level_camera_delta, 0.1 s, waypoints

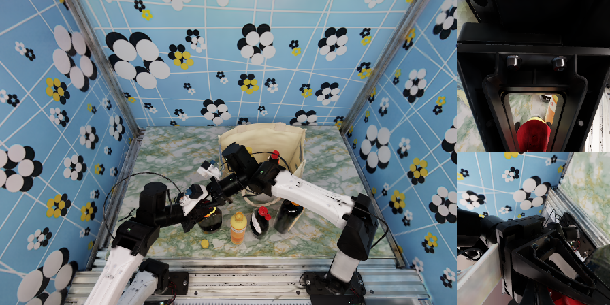R -89 615 282, -84 36 -40, 31 93 18, 0. L -67 651 292, 82 41 39, 44 -2 -90, 26. Camera 898, 0 79 62, 100 0 0

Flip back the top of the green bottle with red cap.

R494516500497501495500 L501496501503500499474
